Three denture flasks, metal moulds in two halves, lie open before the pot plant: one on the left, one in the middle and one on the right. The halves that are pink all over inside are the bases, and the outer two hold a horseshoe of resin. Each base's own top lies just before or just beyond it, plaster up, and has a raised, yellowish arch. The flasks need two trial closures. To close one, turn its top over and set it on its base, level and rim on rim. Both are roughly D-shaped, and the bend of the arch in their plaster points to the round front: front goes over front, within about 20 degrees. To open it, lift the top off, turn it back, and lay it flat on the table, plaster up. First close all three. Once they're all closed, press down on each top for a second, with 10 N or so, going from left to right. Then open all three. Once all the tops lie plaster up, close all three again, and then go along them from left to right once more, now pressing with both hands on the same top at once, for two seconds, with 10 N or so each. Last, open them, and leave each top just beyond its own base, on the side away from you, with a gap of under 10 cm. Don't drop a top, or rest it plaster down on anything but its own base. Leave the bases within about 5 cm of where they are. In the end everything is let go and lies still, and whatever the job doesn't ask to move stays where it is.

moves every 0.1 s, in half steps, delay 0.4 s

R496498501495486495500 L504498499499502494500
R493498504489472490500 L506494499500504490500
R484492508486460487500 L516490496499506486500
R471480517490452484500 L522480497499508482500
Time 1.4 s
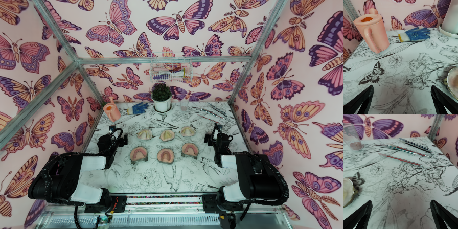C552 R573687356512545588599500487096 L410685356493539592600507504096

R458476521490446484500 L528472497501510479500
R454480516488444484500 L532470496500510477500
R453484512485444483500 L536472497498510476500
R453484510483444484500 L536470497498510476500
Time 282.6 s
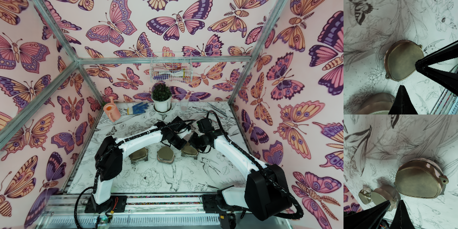C552 R530679331462589524576545453000 L519682330548588505564470429000

R501522496496494501500 L512502505
R501526498 L512506507
R504528499 L514508507
R504530499 L517508508
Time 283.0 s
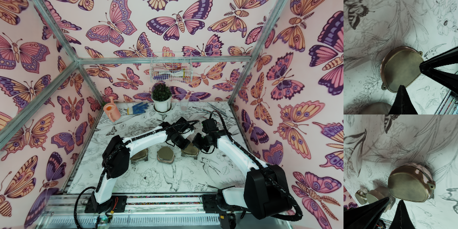C552 R535681331461589523577545455000 L524684331547588505564470430000

R502528500 L517506508
R500524498 L515500509
R498518499 L513496509
R498514499 L510494508
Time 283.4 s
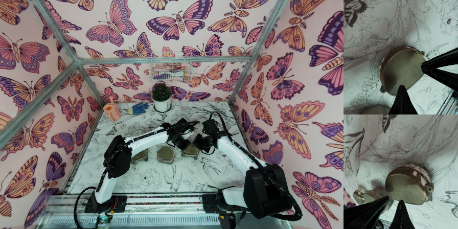C552 R536682331461589524578546456000 L524687331546589505565470430000

R497514497494498501500 L510492508
R497514497494500501500 L510492508
R497512497 L508492506
R499508496 L508492506
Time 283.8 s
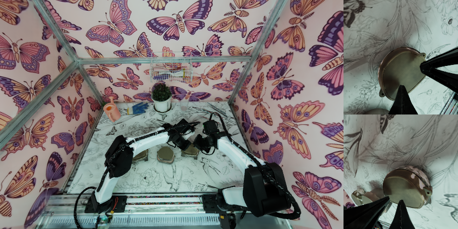C552 R536684331461589524578546457000 L525688331546589505565470430000

L505492505
L505494503
hold
hold
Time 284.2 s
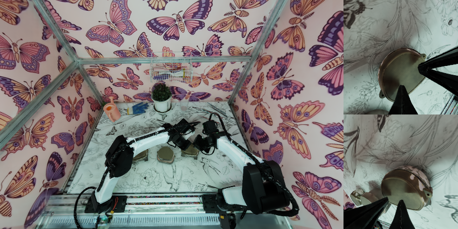C552 R536685331460589522578545456000 L525688332547588505565470430000

hold
R495508497498500499500 L498510499
R491516496 L493518498
R493522496 L493524498
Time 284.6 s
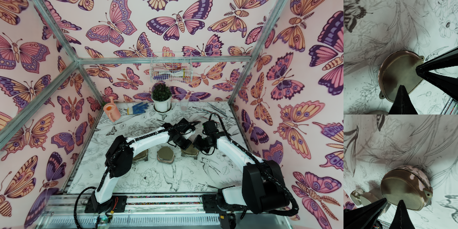C552 R536686331460589522578545456000 L526687332548588506564470430000

R495522497 L490532494
R500522492497500497500 L483544490494500508500
R503524487495500495500 L476554485493498512500
R504524483490500494500 L471562483489498515500
R505524480490500494500 L471556483489498515500
R508530475487500491500 L465564476488500519500
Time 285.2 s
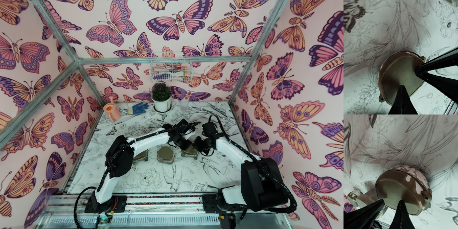C552 R536689330460590520577544455000 L526689332548587507564470429000

R509534471485500491500 L461572475487500522500
R512536466483500490500 L456578472485500522500
R512538464481500490500 L455582470484498525500
R515542461481500488500 L451588469482498527500
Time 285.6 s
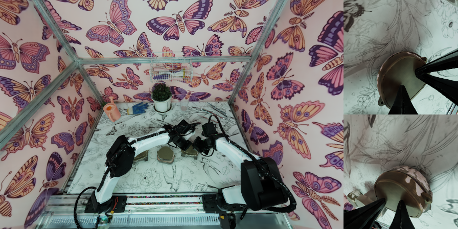C552 R536690330460589520577545455000 L527690332548587507564470430000

R514544457479500489500 L448592466483498529500
R515548455476500487500 L446596464481500530500
R517550452476500487500 L444600465481498532500
R517550452476500485500 L444600465481498532500
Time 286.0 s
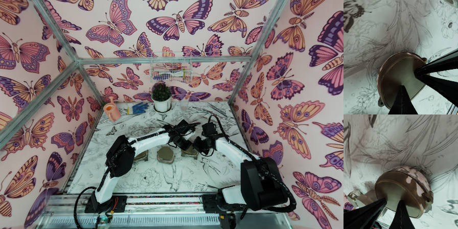C552 R536690330459589521577545455000 L527690333549587507564470430000

R519550452476500485500 L444600465481498530500
R519548452476500485500 L446600464481500530500
R519548452476500485500 L446598464481500530500
R519548454476500485500 L444598465481500532500
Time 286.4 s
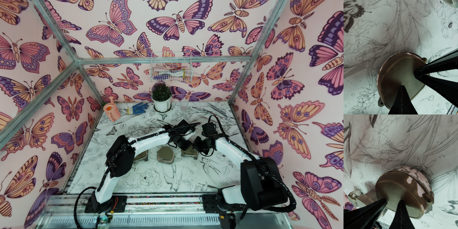C552 R535690330459589521577546455000 L527690333549587507564470430000

R517548454476500485500 L443598463481498532500
R517548454476500485500 L444598465481498532500
R517548454476500485500 L443600463481498532500
R517548454476500485500 L443600463481500532500
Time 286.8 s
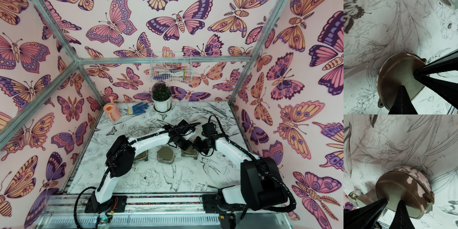C552 R535690330459589521577546456000 L527690333549587507564469430000

R517548454476500485500 L444598465481500532500
R517548454476500485500 L441598463481500532500
R519548454476500485500 L441598463479498532500
R517548454476500485500 L443600463479498532500
R517548454476500485500 L443598463481498532500
R517548454476500485500 L443598463481500532500
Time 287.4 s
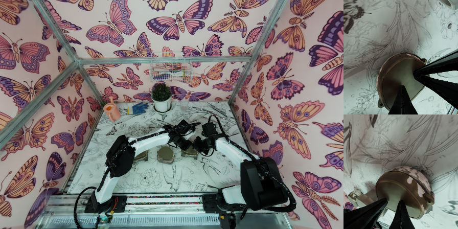C552 R535690330459589521577546456000 L527690333550587507564469430000

R519548454476500485500 L443598463481500532500
R519548454476500485500 L443598463481500532500
R519548454476500485500 L443598463479498532500
R519548454476500485500 L441600463479498532500
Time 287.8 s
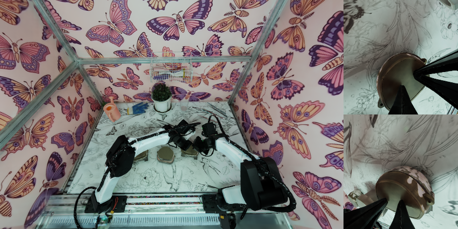C552 R535690330459589521577546456000 L527690333550587507564469430000

R517548454476500485500 L443598463481498532500
R519548454476500485500 L443598463481500532500
R519548454476500485500 L441600463481500532500
R519548454478500485500 L443598463481500532500
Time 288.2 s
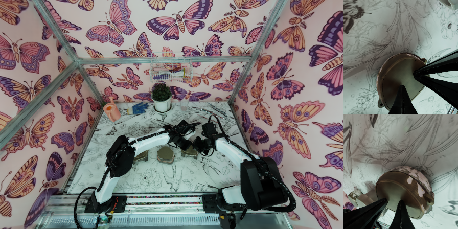C552 R535690330459589521577546456000 L527690333549587507564469430000

R517548454476500485500 L443598463479498532500
R519548454476500485500 L441598463479498532500
R519548454476500485500 L443598463479498532500
R519548454476500485500 L443598463481500532500
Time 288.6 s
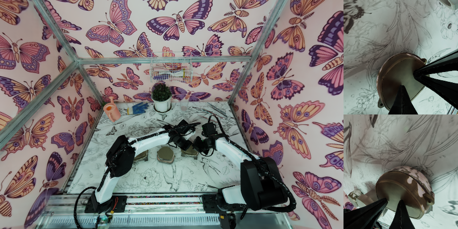C552 R535690330459589521577546456000 L527690333550587507564469430000

R512534466483500488500 L454574472485500524500
R507522480490500492500 L466550480490500517500
R504504491497500495500 L478522485494500510500
R498486500501498498500 L488496493497500505500
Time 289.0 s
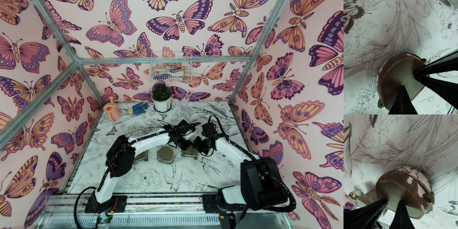C552 R535690330459589521577546456000 L527690333550587507564469430000

R500474500 L485498491497500505500
R504464501500500498500 L485498491497500505500
R510442498501500504514 L483486492500506506500
R516422496503500512514 L480472493501512506500
R527408493502498518532 L472460488508526506523
R536402489501496522522 L469454485514538505523
R526422487501492518512 L471456483513534503517
R527434499499490521521 L470446479515540500525
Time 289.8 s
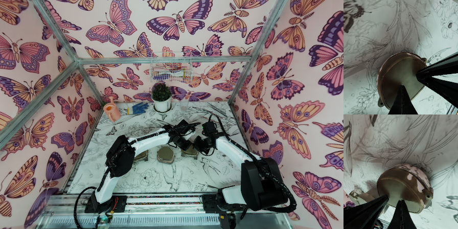C552 R536687330458589519576546454008 L527690332548587507564470429000

R530438513498488523521 L468436479516544498525
R525448518499490519511 L472442480512536497514
R519466536499490521521 L477448483512538497525
R511478545498488523521 L482456484512542499524
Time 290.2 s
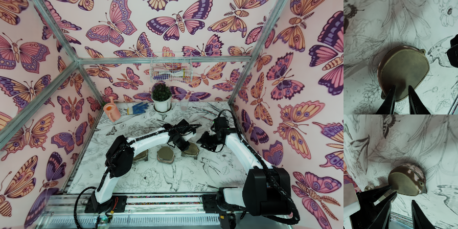C552 R543676331451585522570553452039 L524689331545589504555476420028

R506482542499490521512 L484460487510536498513
R506484548501492518521 L501464496513542495525
R499484544502492518520 L513476501514544497525
R497484536502494516511 L513482503510538498514
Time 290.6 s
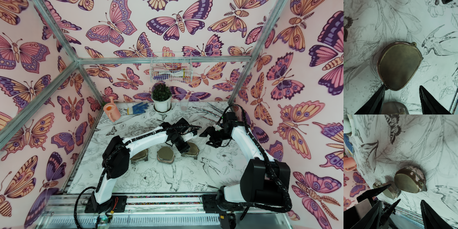C552 R548670337443580520565558451069 L522685329545589502540482410064

R497488530501494514500 L515506502508540500500
R495486520501496512500 L512524497505540505500
R495484522503496512500 L512524497503538505500
R495484514502496510500 L510518498503536503500
